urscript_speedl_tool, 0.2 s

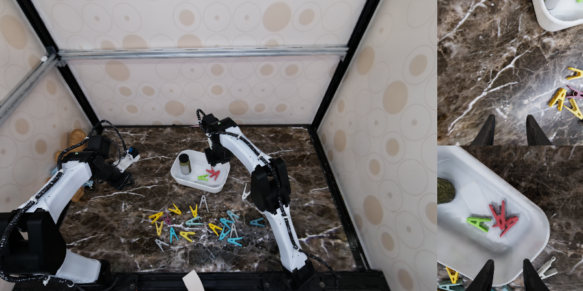R -7 766 548, -6 99 15, 95 0 32, 34. L -345 739 448, 20 93 31, 83 1 -55, 33. Camera 883, 0 77 64, 100 0 0

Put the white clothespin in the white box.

speedl(in_tool([-0.118, 0.077, -0.029, -0.09, -0.07, 0.55]), a=5) # right
rq_move(162) # right
speedl(in_tool([0.000, 0.000, 0.000, 0.00, 0.00, 0.00]), a=5) # left
rq_move(162) # left
